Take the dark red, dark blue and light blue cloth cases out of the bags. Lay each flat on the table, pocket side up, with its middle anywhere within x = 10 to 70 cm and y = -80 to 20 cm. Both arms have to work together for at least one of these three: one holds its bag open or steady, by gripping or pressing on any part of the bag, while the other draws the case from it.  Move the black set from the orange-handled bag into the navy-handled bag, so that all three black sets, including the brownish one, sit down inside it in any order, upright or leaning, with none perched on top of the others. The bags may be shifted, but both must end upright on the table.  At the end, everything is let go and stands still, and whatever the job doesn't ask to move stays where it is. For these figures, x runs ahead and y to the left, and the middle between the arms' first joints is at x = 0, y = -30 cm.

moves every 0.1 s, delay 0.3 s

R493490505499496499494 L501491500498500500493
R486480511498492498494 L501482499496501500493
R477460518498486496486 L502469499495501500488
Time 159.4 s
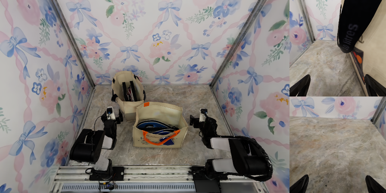C552 R599705367503539592600498498094 L444692370485515598599503514093

R468446522497481495489 L502463499493501500491
R463445517494478493484 L503468497486501500485
R461451510489477492489 L503474493481502500490
R462458502486476492484 L504477492478502499486
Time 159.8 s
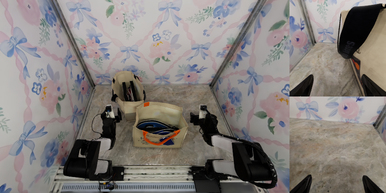C552 R596696372498539592600495504081 L444683370485514598599503514081

R462459498485476492490 L505479491476503498491
R460460493485475492484 L507482495474503498486
R457464490484473492489 L509482497474503497490
R452477484483473492485 L512483502475502497487
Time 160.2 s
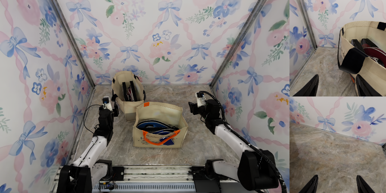C552 R585674380482541590596489525061 L444666370486522597599503514062

R449486479483473492491 L515487506475502496492
R448497474483475492492 L517495508476502496492
R451501474485477493500 L516498508478501496495
R461504477487481494500 L515502506481501497500
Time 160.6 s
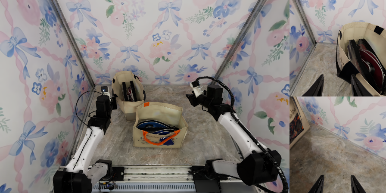C552 R572657380464549580586485548042 L446654373488539591599503512045

R463506478489482495500 L517503506483500496500
R462505478490482495500 L519503507483500496500
R463503479492483496500 L518501507486499496500
R462503478492482496500 L518502508486499496500
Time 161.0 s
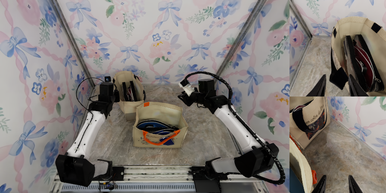C552 R556654375452560564572486568036 L451650379490556582599502510039

R462504477492482496500 L519505507485498496500
R464504478492483496500 L518505507486498497500
R463506476492482497500 L520509506486497497500
R463508474492482497500 L520511504485497497500
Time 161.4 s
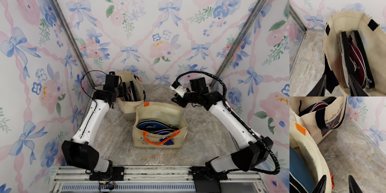C552 R544655369445567551559488580036 L457650384493567574599500510039

R464508475493482497500 L519510504486497497500
R463509473493482498500 L519513504486496498500
R463510473493482498500 L519516501486495498500
R465510473494482498500 L520517501486496498500
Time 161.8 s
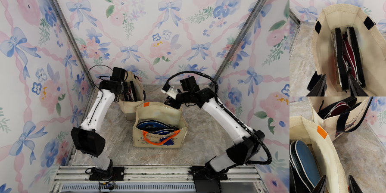C552 R532657364440571537544491589036 L464651389494575566599498511039

R465511473494482498500 L517518500487496498500
R469512474494483499500 L514516498488496499500
R472511475494485499500 L512515496489496499500
R477509478495487500500 L511512496490497499500
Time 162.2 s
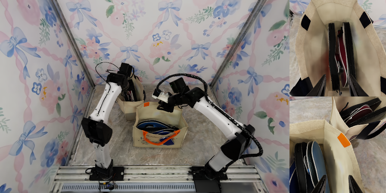C552 R521660357437575523528494596036 L470655393494582557599497515039

R483505483496490500500 L508510494492498499500
R486503486497492501500 L507510494492498499500
R487503488497493501500 L507510494493498499500
R487503488496493501500 L508508496494499499500
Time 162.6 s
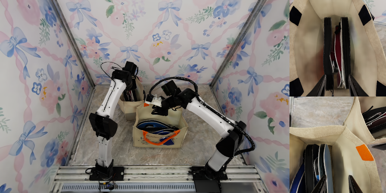C552 R512664350437577511514497599036 L474658395494586551598496518039

R488503489496493500500 L508510495494499500500
R489503489497493500500 L507509495494499500500
R490503488497494500500 L507509496494499500500
R490503487496494500500 L507509496495499500500
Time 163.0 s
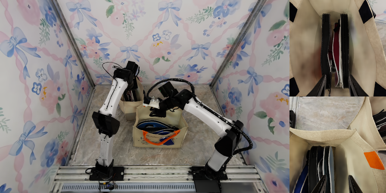C552 R509666348436577507509498600036 L476659395494588547598496520039

R491503489496495500500 L505509495495499500500
R494503492496496500500 L504508493495500501500
R496501493497496501500 L503506495496500501500
R497500493497497501500 L503505496496500500500
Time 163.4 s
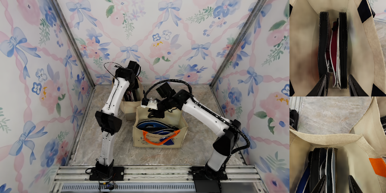C552 R507666346436577505506498600036 L477660396494589545598496521039

R497500494497497501500 L502505495497500500500
R497500494497497501500 L502505495497500501500
R498500495497498500500 L501505495497500501500
R499500496 L501499497
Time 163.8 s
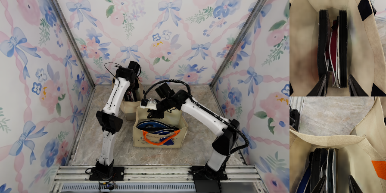C552 R506667346436577503504499600036 L478661396494589544598496522039

R499500497
hold
hold
hold
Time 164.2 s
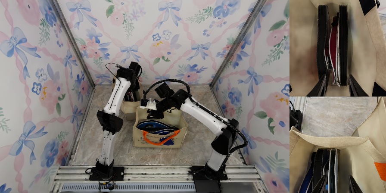C552 R505667345436577501503501600036 L478662394494591542598497521039

hold
hold
hold
hold
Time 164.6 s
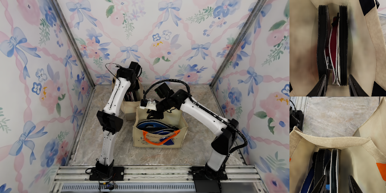C552 R505667344436577500502502600036 L478662394494591542598497522039

R500509499 L500510500498500500500
R499518498 L500519498496500501500
R499531495 L499531496494500501500
R500536493 L499531494496499500500
R499529496503500503500 L499520497
R498518501506501505500 L500508501506499497500
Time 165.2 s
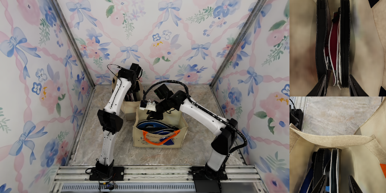C552 R505671343437578498502503600036 L478669394492593536598500522039

R497504505507502506500 L502497506509500496500
R500506505505502503500 L502498505507500497500
R501505504503502501500 L502498505505500497500
R504505503502502499500 L501497505504500498500
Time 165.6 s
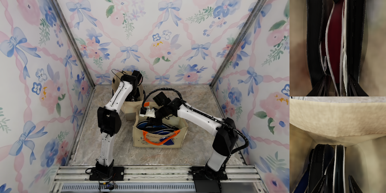C552 R505683341437578496500505600036 L477680391489595529598504522039

R505505502501502499464 L501497504504500498461
R505505501501502498464 L501496504504500498461
R507507501501502497480 L502498504503500498481
R508507502502503497484 L502498504503500498485
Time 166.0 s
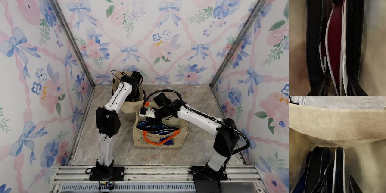C552 R503682342434575498500503600028 L477680391490594532597503522029

R507507502501503497485 L502498504503500498485
R506506502501502497485 L502498504503500498485
R505506502500502497490 L502498504502500498490
R505507502500502497490 L502498504
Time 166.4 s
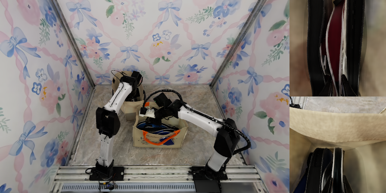C552 R503682341433575498500502600016 L477680391490594532597503522015

R507499501500502497490 L502490504
R508492500500501498490 L503482505501501499490
R510479500500501500490 L502470505502501500490
R511465499501501502490 L500460503
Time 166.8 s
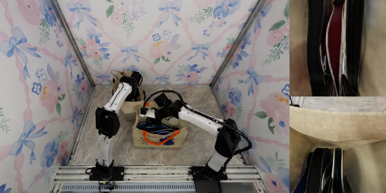C552 R503682341433574499500502600016 L477680391490594533597502522015

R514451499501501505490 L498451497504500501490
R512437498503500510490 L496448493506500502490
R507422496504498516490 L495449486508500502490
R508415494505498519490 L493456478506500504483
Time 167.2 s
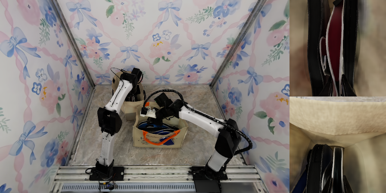C552 R505682341436577499502502600016 L479676394492594533598501522015

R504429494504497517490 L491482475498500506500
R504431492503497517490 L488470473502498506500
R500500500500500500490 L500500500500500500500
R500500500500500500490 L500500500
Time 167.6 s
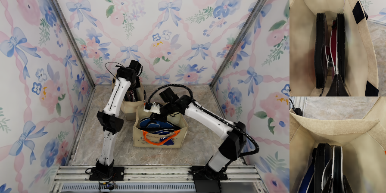C552 R511670342433574502505502600016 L480658396496588547598494521000

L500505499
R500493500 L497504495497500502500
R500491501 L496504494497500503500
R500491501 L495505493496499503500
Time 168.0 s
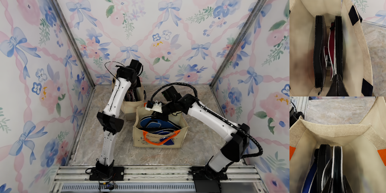C552 R511668342432573503506502600016 L481656396497587550598492520000

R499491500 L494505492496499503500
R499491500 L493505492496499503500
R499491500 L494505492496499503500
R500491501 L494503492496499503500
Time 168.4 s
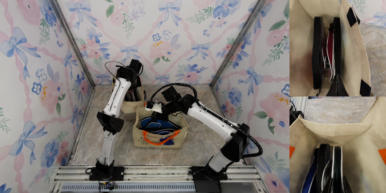C552 R512668342432574503506501600016 L482656397498586551598491520000

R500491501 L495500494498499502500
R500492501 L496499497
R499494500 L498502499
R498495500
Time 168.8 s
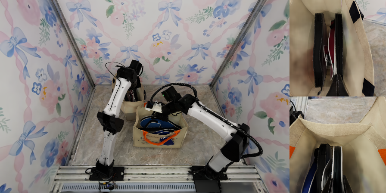C552 R512668342432574503506502600016 L481657395497588548598493520000

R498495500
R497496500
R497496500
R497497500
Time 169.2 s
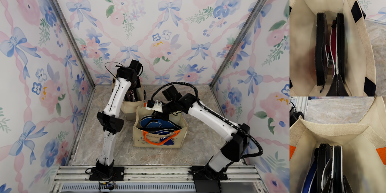C552 R512667342432574503506502600016 L480657395495588548598494521000

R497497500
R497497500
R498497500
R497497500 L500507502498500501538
